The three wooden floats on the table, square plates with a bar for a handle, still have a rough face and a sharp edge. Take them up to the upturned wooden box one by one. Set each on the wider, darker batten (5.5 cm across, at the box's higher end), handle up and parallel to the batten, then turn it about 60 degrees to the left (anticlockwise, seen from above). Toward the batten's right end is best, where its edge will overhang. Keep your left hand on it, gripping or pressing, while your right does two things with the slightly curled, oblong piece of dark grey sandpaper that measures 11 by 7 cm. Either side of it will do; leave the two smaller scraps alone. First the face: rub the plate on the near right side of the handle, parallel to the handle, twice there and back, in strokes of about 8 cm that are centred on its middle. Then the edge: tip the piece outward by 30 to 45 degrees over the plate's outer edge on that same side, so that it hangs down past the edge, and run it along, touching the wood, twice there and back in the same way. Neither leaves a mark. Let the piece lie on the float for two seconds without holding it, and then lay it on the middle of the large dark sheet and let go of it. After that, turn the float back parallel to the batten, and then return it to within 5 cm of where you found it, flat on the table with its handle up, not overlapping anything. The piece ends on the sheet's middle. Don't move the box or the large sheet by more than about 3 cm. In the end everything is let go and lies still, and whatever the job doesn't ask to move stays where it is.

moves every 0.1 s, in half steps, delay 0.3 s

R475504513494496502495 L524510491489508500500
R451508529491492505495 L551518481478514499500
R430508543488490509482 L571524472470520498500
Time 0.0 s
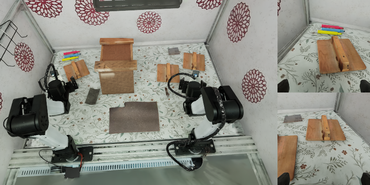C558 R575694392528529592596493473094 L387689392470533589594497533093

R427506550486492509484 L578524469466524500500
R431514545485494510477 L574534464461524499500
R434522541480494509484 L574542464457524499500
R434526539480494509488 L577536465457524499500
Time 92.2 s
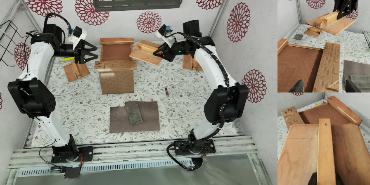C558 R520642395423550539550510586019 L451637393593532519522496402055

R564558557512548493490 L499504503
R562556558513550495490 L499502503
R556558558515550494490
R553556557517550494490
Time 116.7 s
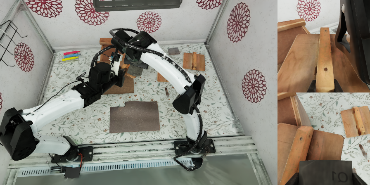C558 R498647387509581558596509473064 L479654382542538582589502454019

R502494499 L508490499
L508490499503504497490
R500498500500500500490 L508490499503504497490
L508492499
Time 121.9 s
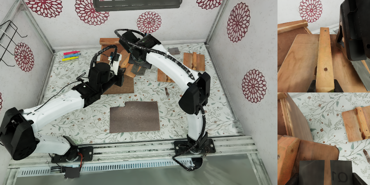C558 R503655395507581558595513471064 L479654383542536583589502454019

R544512545498508488490 L496548489485502510490
R542512544498506490490 L496548489485502510490
R542512544497506491504 L496548489485502510490
R538512539497506491500 L496548489485502512490
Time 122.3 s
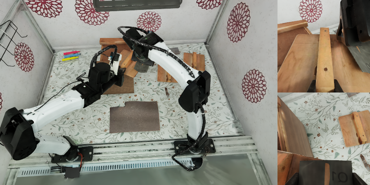C558 R506655399509581558595511470064 L479654383542536583589502454019

R537512537497506491500 L496548489485502512490
R519518512492504490490 L496548489485502512490
R503524490488504492490 L496548489485502512490
R494514462489500493504 L496548489485502512490
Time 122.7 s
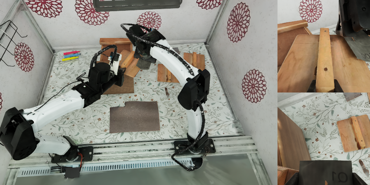C558 R509655404510581558595511470064 L479654383542536583589501454020

R489506436488498496500 L496548489485502512490
R492506437488498496500 L496548489485502512490
R491504431488498496490 L496548489485502512490
R499504434490500495490 L496548489485502512490
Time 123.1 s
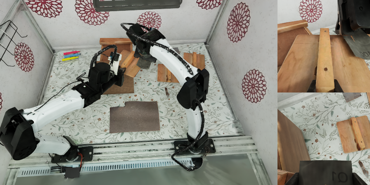C558 R508655403510581558595510470064 L479654383542536583589501454019

R501502434490500495504 L496548489485502512490
R499502428489498493500 L496548489485502512490
R495502429491498493500 L496548489485502512490
R498502430492498495490 L496548489485502512490
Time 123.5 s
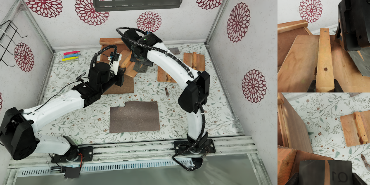C558 R503655395507581558596511474064 L479654383542536583589501454019

R504502441492500495490 L496548489485502512490
R510502452492502495504 L496548489485502512490
R532496484495510493500 L496548489485502512490
R551490507500516494500 L496548489485502512490
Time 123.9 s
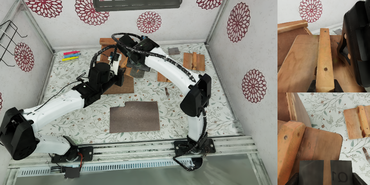C558 R498654387504581559597511478064 L479654383542536583589501454019

R555496522501516491490 L496548489485502512490
R556500535500518489490 L496548489485502512490
R557504545500518487504 L496548489485502512490
R550508550501516487500 L496548489485502512490
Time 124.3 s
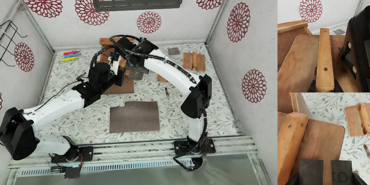C558 R498654386505581559597511477064 L479654383542536583589501454019

R544508545501514487500 L496548489485502512490
R544508544499514485490 L496548489485502512490
R542508544500512487490 L496548489485502512490
R542508544498510488504 L496548489485502512490
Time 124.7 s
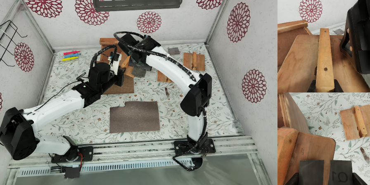C558 R502655391508581558595511472064 L479654383542536583589501454019

R542510540497508491500 L496548489485502512490
R539510541497506492500 L496548489485502512490
R537510542497504492490 L496548489485502512490
R535510543497504492490 L496548489485502512490
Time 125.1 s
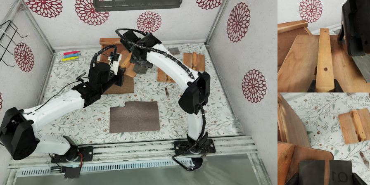C558 R505655396510580558595510470064 L479654383542536583589501454019

R535510543497504492504 L496548489485502512490
R536510540497506492500 L496548489485502512490
R535510538497506492500 L496548489485502512490
R534510534497506492490 L496548489485502512490
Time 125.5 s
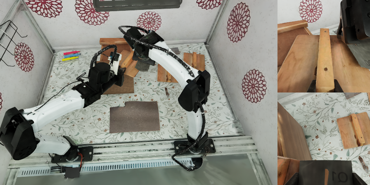C558 R507655401510581558595510470064 L479654383542536583589501454019

R517518513493504492490 L496548489485502512490
R503524490488502492504 L495548487485502512490
R492514462487500494500 L495548487485502512490
R489504436489498498500 L495548487485502512490
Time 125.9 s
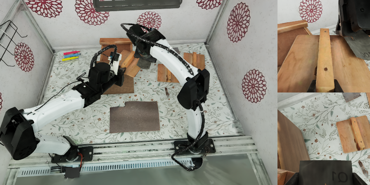C558 R509656404510581558595510469064 L479654383542536583589501454019

R489504436487498499490 L495548487485502512490
R491504429489498498490 L495548487485502512490
R497502435490500495504 L495548487485502512490
R501504434489500493500 L495548487485502512490
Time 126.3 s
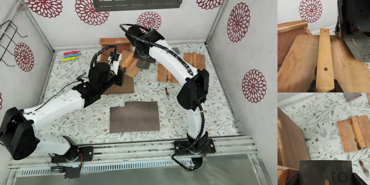C558 R506655400509581558595510471064 L479654383542536583589501454019

R498502430489498493500 L495548487485502512490
R498502430491498493490 L496548489486502514490
R498500430492498495490 L495548487485502512490
R503500439492500495504 L496548489485502512490
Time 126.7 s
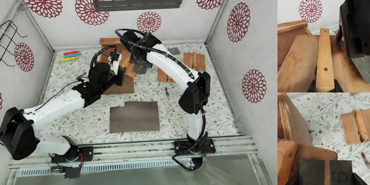C558 R501655393507581559596510475064 L479654383542536583589501454019

R508502452490502495500 L495548487485502512490
R520494473497508503500 L495548487485502512490
R527484488507512512490 L495548487485502512490
R530474495511516519490 L495548487485502512490
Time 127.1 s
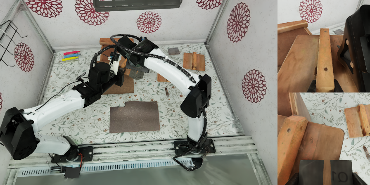C558 R497654386505581559597510478064 L479654383542536583589501454019

R529466504517518523504 L495548487486502514490
R525466510521520533500 L495548487485502512490
R521466509524520542500 L495548487485502512490
R520466508526522548490 L495548487485502512490
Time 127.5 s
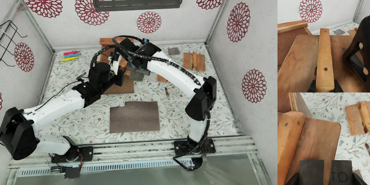C558 R499654384501580561595517475064 L479654383542536583589501454019

R519466510527522550490 L495548487485502512490
R505474513524520549504 L495548487485502512490
R496478512524516547500 L495548487485502512490
R492478514519512540500 L495548487485502512490
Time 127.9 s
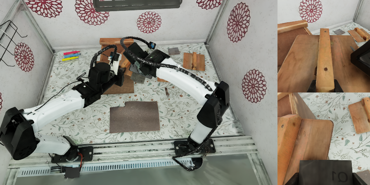C558 R501654382491574567589536472064 L479654383542536583589501454019

R490482512516508532490 L495548487485502512490
R490486512512506527490 L495548487486502514490
R487490511510504528504 L495548487486502514490
R485494510510504526500 L495548487485502512490
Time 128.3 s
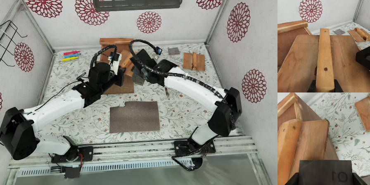C558 R502655382483566573581552471064 L479654383542536583589501454019

R481498507507502525500 L495548487485502512490
R482498509506502521490 L495548487485502512490
R482496509504500516490 L495548487485502512490
R484496508502500512504 L495548487485502512490
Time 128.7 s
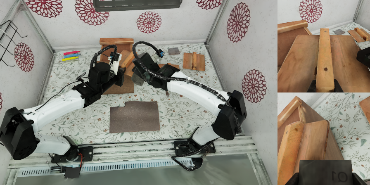C558 R502655382479561577575560473064 L479654383542536583589501454019

R484496508501498508500 L495548487485502512490
R484496508501498508500 L495548487485502512490
R485496506501498508490 L495548487485502512490
R483496506501498508490 L495548487485502512490
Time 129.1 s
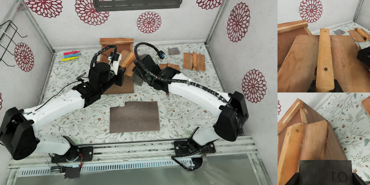C558 R502655382478559578573563473064 L479654384542536583589501455019

R485496506501498508504 L495548487485502512490
R485496506501498508500 L495548487485502512490
R492492518502498506500 L502550482485506512490
R500488530501498504490 L508552480483510513490
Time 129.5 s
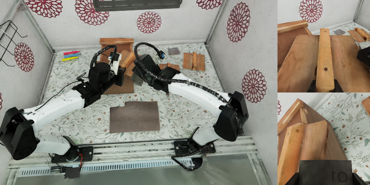C558 R502655382478559578572563473064 L479654384542536583589501455019

R508490544 L513554476483512511490
R511490553503502503504 L517556472481516511490
R511494560504502499500 L522558468480518509490
R512494562505504496500 L529560464478522510490
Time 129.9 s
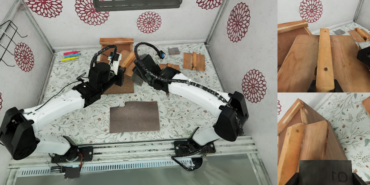C558 R502655383477559578572564473064 L479654384542536583589501455019

R513492559503504497490 L529560464478522510490
R514490556 L529560464478522510490
R515492552504502499504 L529560464478522510490
R517494551 L529560464478522510490
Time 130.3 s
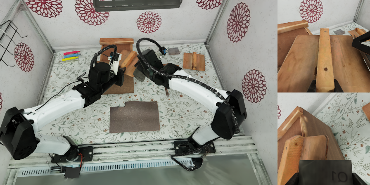C558 R505655390479558579572563472064 L479654384542536584589501455019

R516494549 L529560464478522510490
R519494551504500499490 L529560462478522510490
R519494551 L529560462478522510490
R519496551501500497504 L529560462478522510490
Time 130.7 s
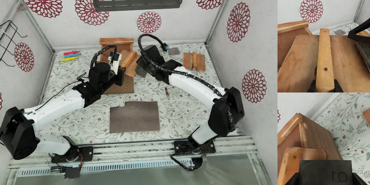C558 R507655395479558579572563472064 L479654384542535584589501455019

R518494549 L529560462478522510490
R518492549 L529560462478522510490
R517494545504502499490 L529560462478524510490
R515492541 L529560462478524510490
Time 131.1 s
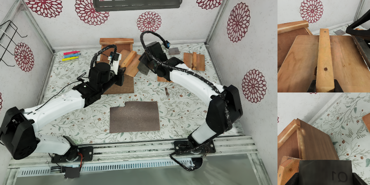C558 R510656400479559578573563472064 L479654384542535584589501455019

R500492517503500501504 L529560462478524510490
R490494495499498503500 L529560462478522510490
R477494468497496503500 L529560462478522510490
R470494441493496505490 L529560462478522510490
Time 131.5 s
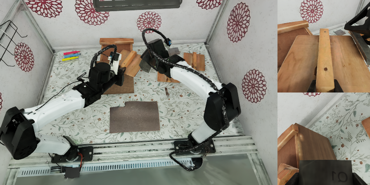C558 R512656403479559578573563472064 L479654384542535584589501455019

R464494426493494505490 L529560462478522510490
R463494424493494505504 L529560462478522510490
R469498435493498505500 L529560462478524510490
R479500442494502502500 L529560462478522510490
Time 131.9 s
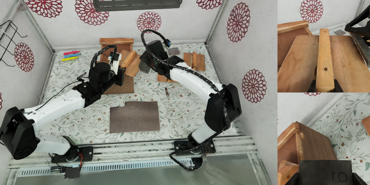C558 R509655398478558578573563473064 L479654384542535584589501455019

R482502445494504500490 L529560462478522510490
R486504444494506500490 L529560462478522510490
R492504454495506498504 L529560462478522510490
R499506464495506498500 L529560462478522510490
